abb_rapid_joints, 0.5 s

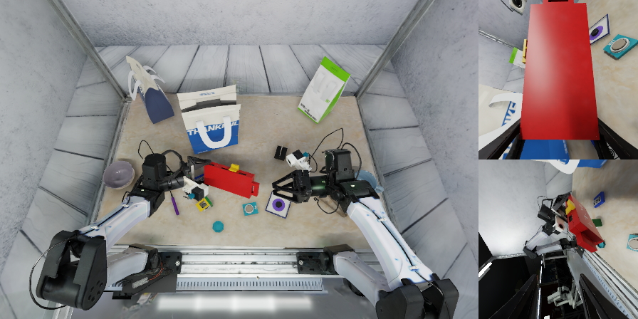R joints 9 65 44 -35 -79 36, 193 -110 239, -3 99 -16, -3 -16 -99, 59. L joints -13 78 29 15 50 85, 286 113 132, 37 -86 -35, -59 7 -80, 82. Camera 0 0 850, 43 0 -90, 0 -100 0
T_ROB_R: MoveAbsJ [9.1,65.3,43.9,-35.1,-78.6,36.5], vmax, fine, tool0;
T_ROB_R: g_MoveTo 58.8;
T_ROB_L: MoveAbsJ [-12.5,77.6,28.5,15.3,49.8,85.4], vmax, fine, tool0;
T_ROB_L: g_MoveTo 82.1;

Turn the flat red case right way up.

T_ROB_R: MoveAbsJ [18.8,54.8,30.1,1.5,-68.5,73.4], vmax, fine, tool0;
T_ROB_R: g_MoveTo 58.4;
T_ROB_L: MoveAbsJ [-7.9,80.3,22.3,56.4,63.6,79.8], vmax, fine, tool0;
T_ROB_L: g_MoveTo 40.5;
